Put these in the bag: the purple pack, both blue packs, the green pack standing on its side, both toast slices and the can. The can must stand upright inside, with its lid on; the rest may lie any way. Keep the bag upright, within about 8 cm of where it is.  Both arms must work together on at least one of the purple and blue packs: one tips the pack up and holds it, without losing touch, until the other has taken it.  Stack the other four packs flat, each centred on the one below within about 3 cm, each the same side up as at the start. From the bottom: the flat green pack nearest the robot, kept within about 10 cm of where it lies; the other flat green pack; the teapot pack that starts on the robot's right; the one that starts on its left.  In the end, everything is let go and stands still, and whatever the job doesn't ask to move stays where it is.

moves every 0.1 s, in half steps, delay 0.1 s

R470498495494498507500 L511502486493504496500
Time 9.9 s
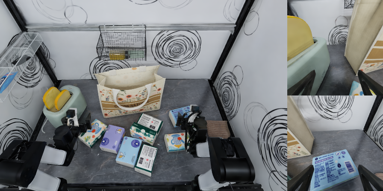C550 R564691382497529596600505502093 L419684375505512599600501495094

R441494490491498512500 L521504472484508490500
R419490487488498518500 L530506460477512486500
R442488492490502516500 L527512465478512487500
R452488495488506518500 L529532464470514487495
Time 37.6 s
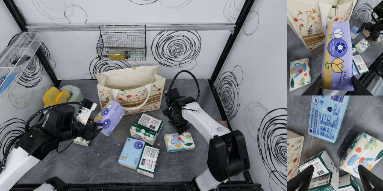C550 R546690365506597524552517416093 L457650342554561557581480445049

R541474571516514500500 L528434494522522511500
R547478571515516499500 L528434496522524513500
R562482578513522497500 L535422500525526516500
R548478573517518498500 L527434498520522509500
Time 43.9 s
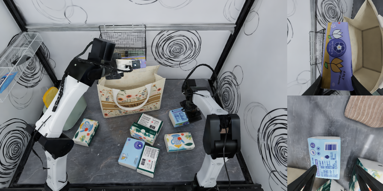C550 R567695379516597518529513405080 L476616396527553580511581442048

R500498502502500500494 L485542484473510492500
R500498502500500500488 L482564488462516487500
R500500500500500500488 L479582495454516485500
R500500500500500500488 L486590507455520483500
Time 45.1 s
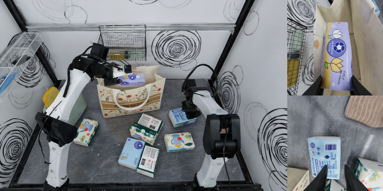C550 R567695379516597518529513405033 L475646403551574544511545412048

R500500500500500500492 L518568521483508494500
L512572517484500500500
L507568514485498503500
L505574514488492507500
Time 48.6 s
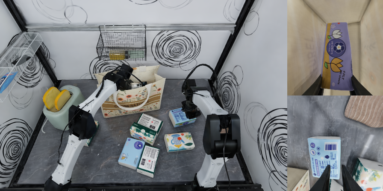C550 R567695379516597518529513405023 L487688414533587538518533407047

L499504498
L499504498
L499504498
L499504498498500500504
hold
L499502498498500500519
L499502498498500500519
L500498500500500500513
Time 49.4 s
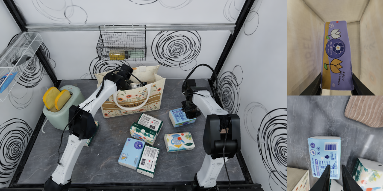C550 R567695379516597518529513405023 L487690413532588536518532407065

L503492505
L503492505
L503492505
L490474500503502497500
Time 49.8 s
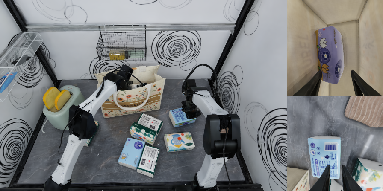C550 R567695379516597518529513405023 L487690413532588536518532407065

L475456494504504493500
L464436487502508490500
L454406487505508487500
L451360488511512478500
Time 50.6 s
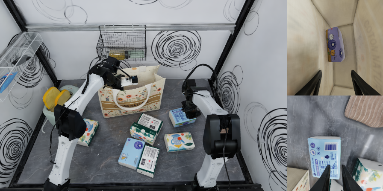C550 R567695379516597518529513405023 L477672410544583534514531406065

L489330452529520480500
L479332440534508496500
L475336432537496507500
L475350432539486516500
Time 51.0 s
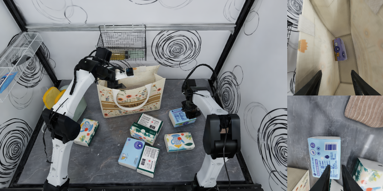C550 R567695379516597518529513405023 L476651405553575540510542410065

L480368436540480522500
L486386447540476524500
L481398460540472524500
L474428455520462509493
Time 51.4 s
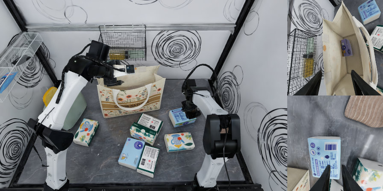C550 R567695379516597518529513405023 L477631394542569559507562422065

L469446441503454495493
L466474426490450483489
L470496419483448477492
L475500441486458480500
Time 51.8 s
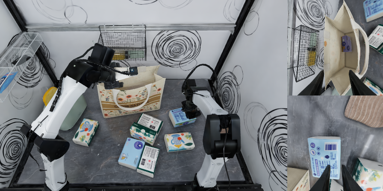C550 R567695379516597518529513405023 L476629386532571563519560422055

L481506448488460481492
L483516449487460478493
L485518449488464481500
L490514446491464479492
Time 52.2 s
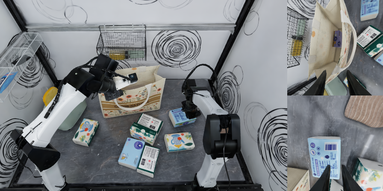C550 R567695379516597518529513405023 L474636375525578558534549420046

L490512448491462475492
L489516450491462477495
L491522453491462477492
L492528455491460475493
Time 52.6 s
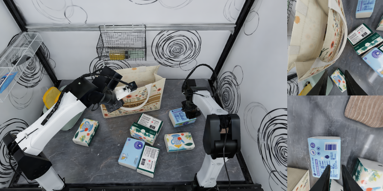C550 R567695379516597518529513405023 L474645365521583552549537421035

L494532457491462477500
L493532459491462477492
L497534462491460475492
L496536464491462475500
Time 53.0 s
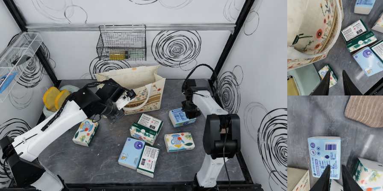C550 R567695379516597518529513405023 L473656356518587546563526426025

L496540464491462475500
L498542465491462475500
L502540466491464475500
L504542464489464475500
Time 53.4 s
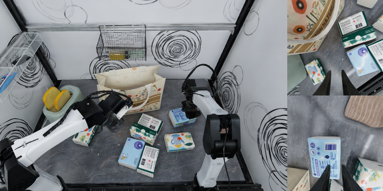C550 R567695379516597518529513405023 L472668349515590540575516435025

L506546465489462475500
L506546466489464475500
L506548466488464474500
L507546471489464475500
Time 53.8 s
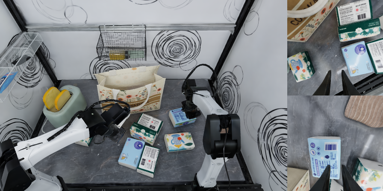C550 R567695379516597518529513405023 L472678343515593534583507445025

L508540473489466475500
L510522484495472478500
L511514490496476481500
L510510494498478481500
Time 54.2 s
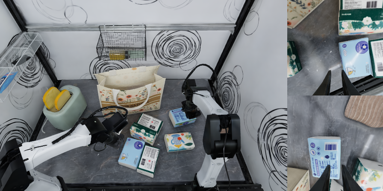C550 R567695379516597518529513405023 L471687338516594529590498457025

L506512493497480485500
L504510493499484487500
L505504495501486488500
L505504497501488488500
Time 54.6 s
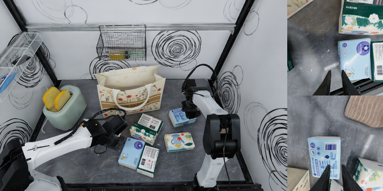C550 R567695379516597518529513405023 L472692336518595526593492465025

L503502497500488490500
L503502497500488490500
L502502499500488490500
L502500499502490492500
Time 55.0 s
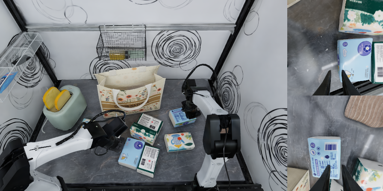C550 R567695379516597518529513405023 L472694335519595525594490469025

L502494500504494493500
L501490502505494495500
L501490502505496495500
L500488502505496497500
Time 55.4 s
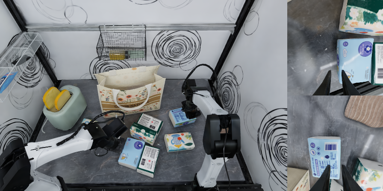C550 R567695379516597518529513405023 L472695335520595525595488471025

L500488502505496497500
L498490501
L497492503
L497496503
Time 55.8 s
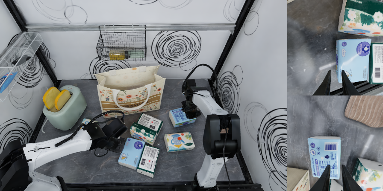C550 R567695379516597518529513405023 L473694334521594526595487472025

L497500503
hold
hold
hold
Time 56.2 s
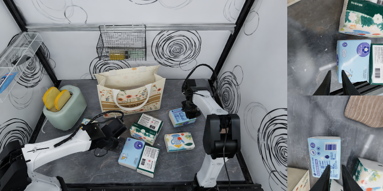C550 R567695379516597518529513405023 L472694335521594527595487472025

hold
R496516499 L520510494
R491530496500498500500 L538520488500498500500
R491552494 L535530490
R493566494 L521538499
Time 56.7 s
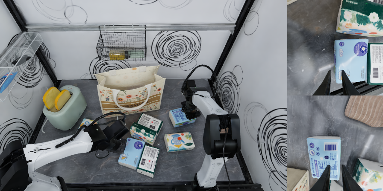C550 R566698378516597517530512405023 L476696332521594527595487471025

R495560495 L507538506
R496556493 L503540507
R493556484 L496544501
R493554478 L491546496
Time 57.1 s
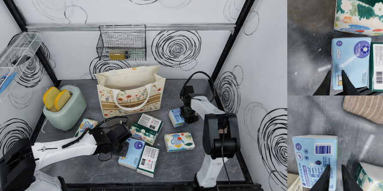C550 R566704377515597518531513406023 L477700332521594528595487472025

R496540474 L482548488
R499532469 L481546485
R501532459496500501500 L474536490
R506530450493500503500 L468530495497500505500
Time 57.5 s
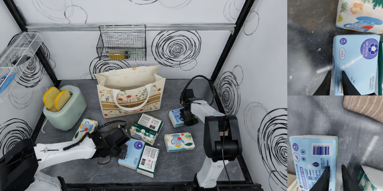C550 R566706376516596525531519407023 L475704332525592531595484473025

R507532444501500504500 L460528497492500506500
R508536440506500508500 L452528495490500508500
R506540442514500511500 L446532495488502499500
R503542451517498514500 L444534493483504492500
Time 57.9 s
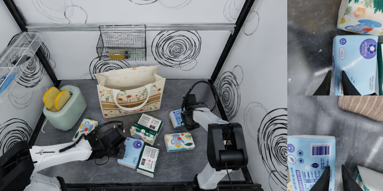C550 R567707371514593532530527409023 L474704333528591532594480473025

R500540467512498511500 L449538488481506485500
R496534483508496508500 L457542484479506483500
R497522497507496506500 L468542478480508489500
R498512500505496503500 L473542477482508498500
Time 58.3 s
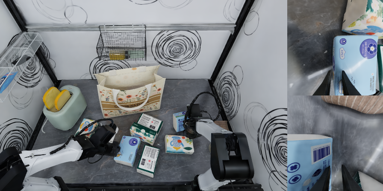C550 R567712365510592537529533410023 L469705335543585529590464475025

R502508492 L473544475484508507500
R506506483 L469544476485506511500
R506506485 L460544478487504513500
R505506487 L451544480486504515500
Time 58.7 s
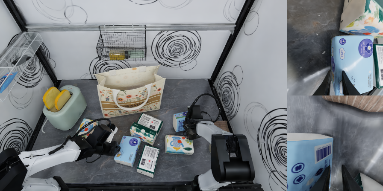C550 R567712364509592539529535411023 L469705335548583528587459473025

R506480483499498487500 L451544480486502517500
R510452474498498473500 L456544477485502519500
R515448473497500470500 L460544476485502519500
R503430478497500460509 L448498477493494529500
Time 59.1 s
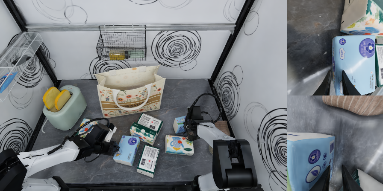C550 R567708362513591540532534412023 L468705336549583528587458473025

R494416482495502453509 L433452480501486537500
R478408489496504446518 L438410467509478541516
R476408490497508442513 L460380460516476539516
R482444496497512442520 L492406449516474537531
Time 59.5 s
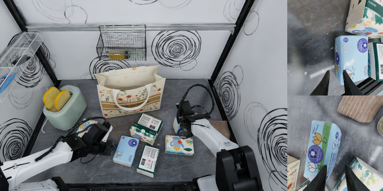C550 R559692362529586543545527415043 L464692332536586536593472475039

R487478501495514443514 L503448445516468539523
R498500501494514449508 L501486451514466536512
R494498507499514452515 L501492461516462535523
R493488513504510458514 L506482473520462527523
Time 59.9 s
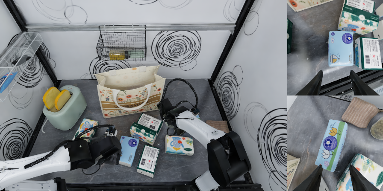C550 R554691363546579540548515414060 L469685322522587543597487478067

R490486514505508462507 L511474480522464522512
R495488511504508466500 L508476483520470519500
R504490507505508472500 L491484496515476516500
R503492507503506472514 L483488504511482513500
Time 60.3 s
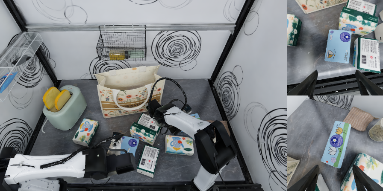C550 R549690366557572540549509413070 L475683316509585553599496488084

R499492506503504472514 L480492508508488510500
R494494509502502474508 L486494507504492509500
R496494507502502474500 L490496506502496509500
R499494506502504476500 L493496504502498509500
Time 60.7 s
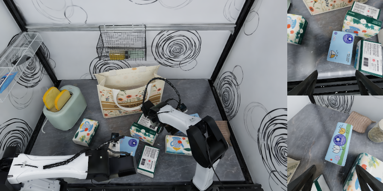C550 R547690367562567540549506413083 L473682317505583555600498494084

R499492506500502475500 L493498504503498507500
R499494506500502475500 L493500503
R501494502499502477500
R508494500501502480500
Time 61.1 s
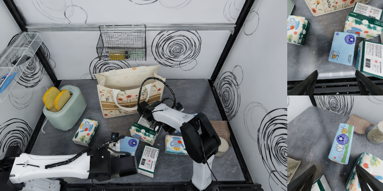C550 R544689369567563539549503413083 L472682317501583556600501495084

R511496498500502484500
R513496499501500486500
R510496500501500486500
R510496500501500486500
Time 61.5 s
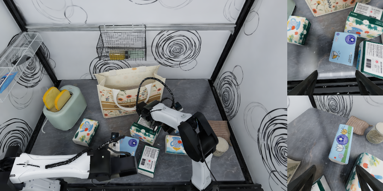C550 R544689369568562539548502412083 L472682317501583556600502495084

R508498500499500487500
R508500500498500489500
R504498499500500492500
R502496500
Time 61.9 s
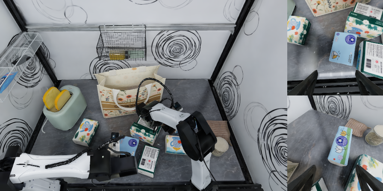C550 R545689369571558539548499412083 L472682317501583556600502495084

hold
hold
hold
hold
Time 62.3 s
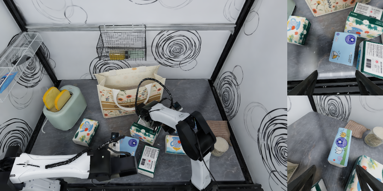C550 R545688369572557539548499412083 L472682317501583556600502495084

hold
L500512527488508497467
L500524553479514493467
L498526551479516493482
L500530543476524490470
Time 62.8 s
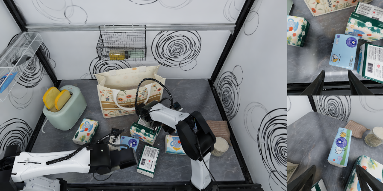C550 R545689369572557539548499412083 L470684325501586552600501497052

L511526533476530488471
L510528537476528488485
L511520525482524490500
L513522513484524488500
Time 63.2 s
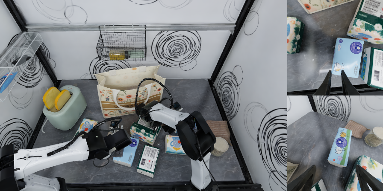C550 R545689369572557539548499412083 L469687332508590542599496490023

L512526509484522490500
L505528512485520492500
L508524510487518493500
L507524506487516493500
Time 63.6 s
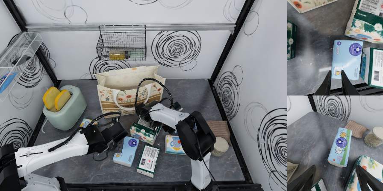C550 R545689369572557539548499412083 L470690334513592536598493484023

L507522506487514493500
L504522507489514493500
L504522507489514493500
L505518503491512494500
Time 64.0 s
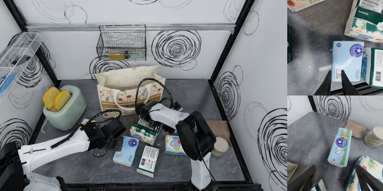C550 R545689369572557539548499412083 L470691336516594531598490480023

L506514499493508494500
L505512495495506495500
L505510497497506495500
L503510497497504495500
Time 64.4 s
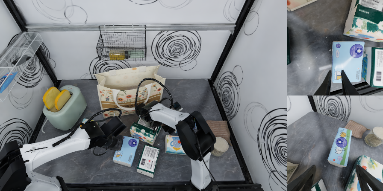C550 R545689369572557539548499412083 L470692337517594530597489479023

L503508497497504495500
L503506497
hold
hold
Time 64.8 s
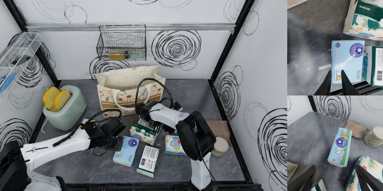C550 R545689369572557539548499412083 L470693336519594528597488477023

hold
hold
hold
L489514502500502500500
L483532504
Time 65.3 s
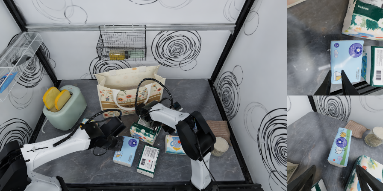C550 R545689369572557539548499412083 L470694336520594528596487477023

L485548503
L497550503
L504542501505504495500
L501540496505502497500
